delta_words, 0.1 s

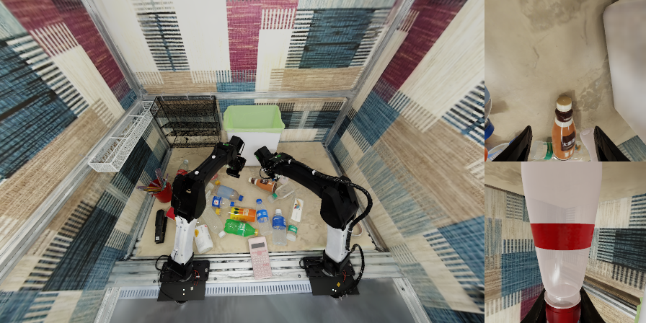R 237 600 497, 68 37 63, -70 6 71, 29. L -20 686 478, 26 95 19, 39 -29 87, 61. Camera 795, -1 78 62, 100 1 0

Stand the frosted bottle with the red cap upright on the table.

R right 3 up 1 away 2 tipaway 1 tipleft 2 close 29 L close 1
